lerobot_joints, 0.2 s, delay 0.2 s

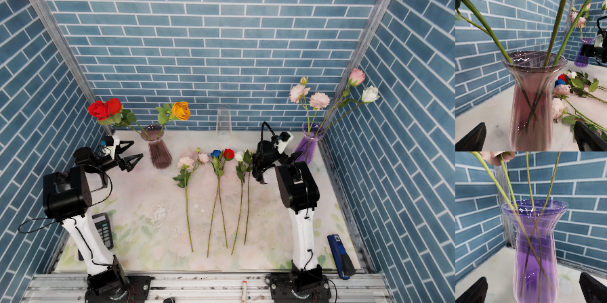R joints 14 130 74 59 74 -1, 520 -352 155, 48 -88 0, -88 -48 -2, 92. L joints 23 123 65 57 75 0, 489 332 162, 60 -80 -1, -80 -60 2, 91. Camera -133 -45 900, 64 -2 -77, -1 -100 2
{"right_j1.pos": 14.1, "right_j2.pos": 130.4, "right_j3.pos": 73.9, "right_j4.pos": 58.8, "right_j5.pos": 74.4, "right_j6.pos": -1.2, "right_grip.pos": 100, "left_j1.pos": 22.8, "left_j2.pos": 122.9, "left_j3.pos": 64.6, "left_j4.pos": 57.2, "left_j5.pos": 75.3, "left_j6.pos": -0.4, "left_grip.pos": 99}

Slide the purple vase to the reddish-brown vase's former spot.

{"right_j1.pos": 13.9, "right_j2.pos": 130.5, "right_j3.pos": 73.5, "right_j4.pos": 58.1, "right_j5.pos": 74.3, "right_j6.pos": -1.6, "right_grip.pos": 100, "left_j1.pos": 22.8, "left_j2.pos": 122.9, "left_j3.pos": 64.6, "left_j4.pos": 57.2, "left_j5.pos": 75.3, "left_j6.pos": -0.4, "left_grip.pos": 100}
